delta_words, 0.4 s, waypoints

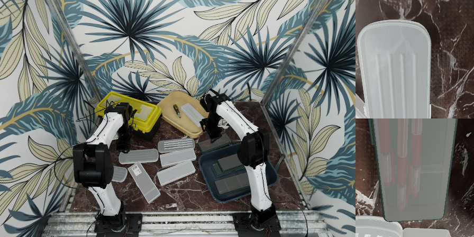R 170 767 497, -6 99 -10, 36 -7 -93, 81. L -256 767 444, -9 100 -1, -8 0 100, 89. Camera 883, 1 78 63, 100 -1 0

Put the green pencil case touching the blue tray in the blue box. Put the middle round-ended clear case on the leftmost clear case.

R up 1 tipaway 0 open 1 L left 1 near 16 tipnear 3 tipright 1 open 1
